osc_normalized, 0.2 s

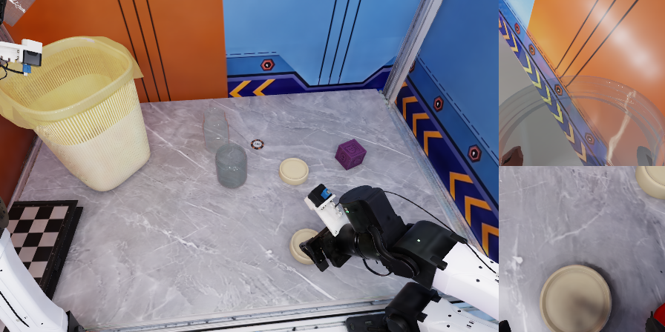R 190 -176 88, 53 35 -77, 56 -83 1, 93. L 543 397 463, 77 -51 39, 64 59 -49, 84. Camera -108 13 714, 62 -7 -78, -11 -99 1

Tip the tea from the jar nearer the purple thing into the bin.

[-0.003, -0.003, -0.004, -0.006, 0.003, -0.007, -1.00, -0.003, -0.006, 0.003, -0.012, 0.007, -0.004, 0.08]
